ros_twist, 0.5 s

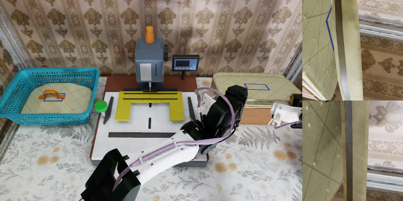R 488 -441 164, 96 0 -29, 29 0 96, 8. L 476 -265 171, 76 -62 -18, 23 1 97, 66. Camera 8 -4 704, 66 3 -75, 2 -100 -2

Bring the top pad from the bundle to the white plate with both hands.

right_twist: {linear: {x: 0.001, y: 0.000, z: 0.000}, angular: {x: 0.00, y: 0.00, z: 0.00}}
right_gripper: {position: 0.000}
left_twist: {linear: {x: 0.004, y: -0.002, z: -0.001}, angular: {x: 0.00, y: 0.01, z: 0.01}}
left_gripper: {position: 0.059}
